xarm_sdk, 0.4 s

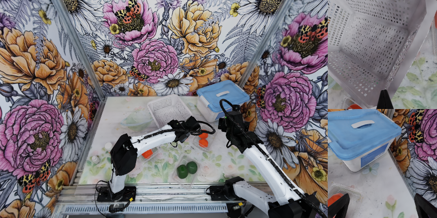R 305 -333 250, 74 -44 -51, -37 -90 24, 94. L 304 -34 154, 59 -2 -81, -57 -72 -39, 0. Camera -133 58 886, 64 -1 -77, -1 -100 1
right.set_servo_cartesian([304.7, -333.1, 250.3, 155.3, -55.5, -1.7])
right.set_gripper_position(850)
left.set_servo_cartesian([303.7, -34.3, 154.3, -154.0, -25.9, -50.2])
left.set_gripper_position(0)

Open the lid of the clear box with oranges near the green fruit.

left.set_servo_cartesian([294.9, -83.4, 122.6, -155.9, -14.4, -60.4])
